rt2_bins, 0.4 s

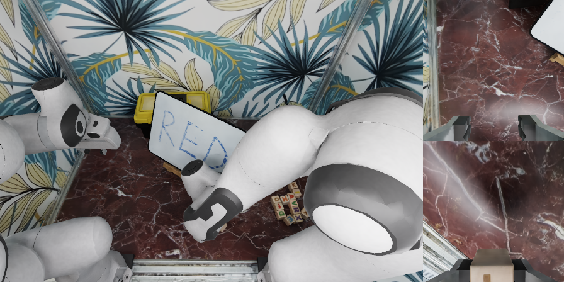R 151 -81 93, -25 -32 -92, 81 -59 -1, 29. L 329 354 263, 0 0 -100, 0 -100 0, 44. Camera -102 -45 882, 62 0 -79, 2 -100 2

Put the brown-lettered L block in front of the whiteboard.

0 136 167 104 172 92 170 255 128 128 128 128 128 128 113
